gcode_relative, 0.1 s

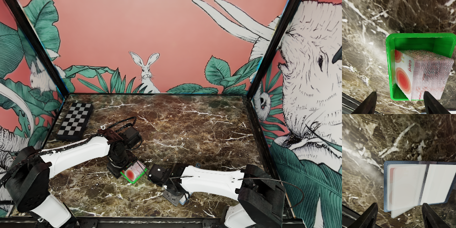R 135 -109 55, 20 -6 -98, 78 -59 20, 62. L 216 115 82, 1 -1 -100, 75 -66 2, 65. Camera -128 -75 881, 63 -1 -77, 0 -100 1

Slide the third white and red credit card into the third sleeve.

T1 G91 G1 X0.9 Y0.5 Z-1.9 A-0.5 B-1.0 C-0.1 S62.3
T2 G91 G1 X-0.3 Y0.3 Z-1.6 A0.0 B0.0 C0.0 S65.9
